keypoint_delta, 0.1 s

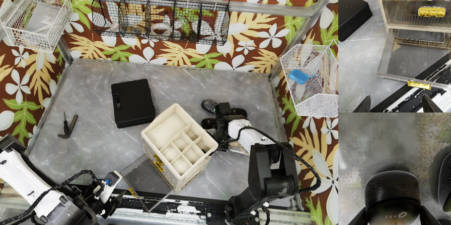R 234 860 369, 1 99 14, 18 -14 97, 60. L -164 751 149, 43 65 62, 78 8 -62, 66. Camera 887, 2 86 52, 100 -3 0

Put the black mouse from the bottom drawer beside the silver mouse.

R501498499493503481502497520 L494539486525477490527483507
